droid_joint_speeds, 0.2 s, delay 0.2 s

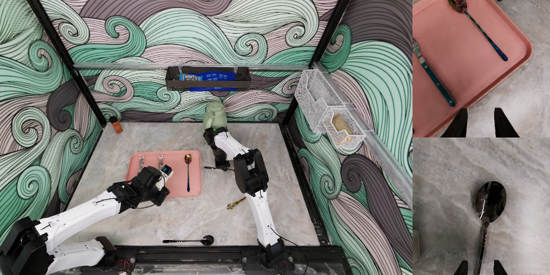R joints 25 136 114 -76 14 113, 405 -165 30, -2 -28 -96, -100 -4 3, 33. L joints -39 71 41 -27 -3 -4, 243 113 100, 46 -32 -83, -57 -82 0, 33. Camera -116 -58 877, 65 -1 -76, -1 -100 1

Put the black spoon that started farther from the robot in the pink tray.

[0.00, 0.02, -0.02, 0.03, 0.00, 0.00, 0.64, -0.35, -0.14, -0.13, -0.05, 0.20, 0.28, 0.64]
